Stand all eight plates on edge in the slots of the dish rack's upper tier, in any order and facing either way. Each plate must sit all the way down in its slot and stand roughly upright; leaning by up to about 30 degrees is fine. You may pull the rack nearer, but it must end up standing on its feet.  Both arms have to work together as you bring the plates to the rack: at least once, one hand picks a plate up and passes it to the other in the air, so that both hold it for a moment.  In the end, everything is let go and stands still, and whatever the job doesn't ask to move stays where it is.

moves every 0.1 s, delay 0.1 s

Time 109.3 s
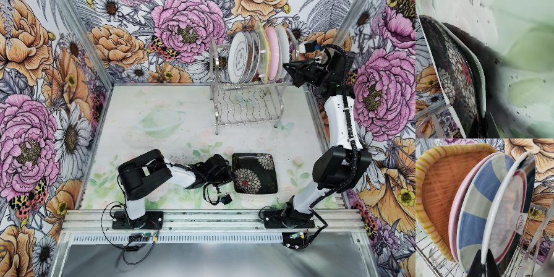C560 R571644416433522571573503568005 L533733336575563519436577495006

R500503500 L511452507506501488495
R500503500 L512451508506501487495
R500503500 L513449509507501486495
R500503500 L513447509507501486495
R500503500 L514447510507501485495
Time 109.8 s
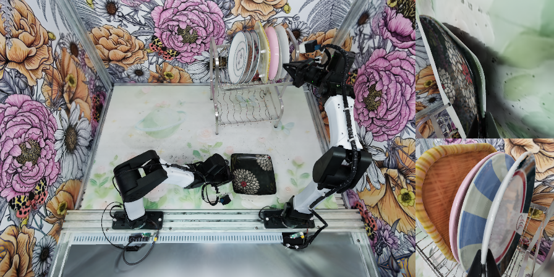C560 R571644416433522571573504568005 L531732335573566518434575494006

R500503500 L516448511508501485495
R500503500 L518449512508501484495
R500503501 L518449512508501484495
R500503500 L518449512508501484495
R500503500 L518449512508501484495
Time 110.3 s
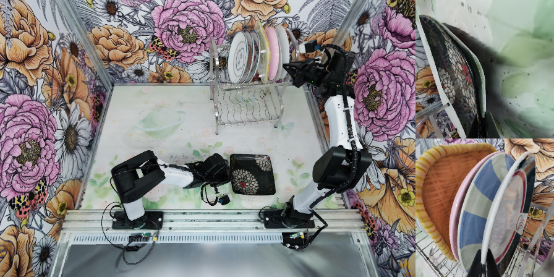C560 R571644416433522571573504568005 L530731334572567518433574494006

R500503501 L519451512508501484495
R500503501 L518456511508501485495
R500503501 L515468507506502488495
R500503500 L511481503504502491495
R500503500 L507491501502502495495
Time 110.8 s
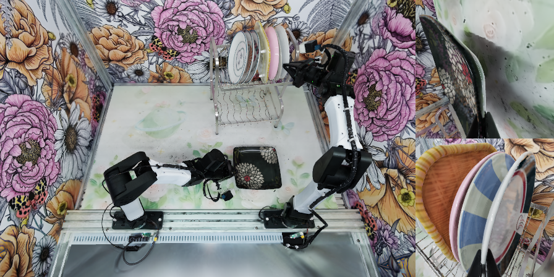C560 R571644416433522571573504568005 L534721337579558521441581498006

R500503500 L504496501501501497495
R500503501 L502499501
R500502500
R500502500
R500503500 L499503501
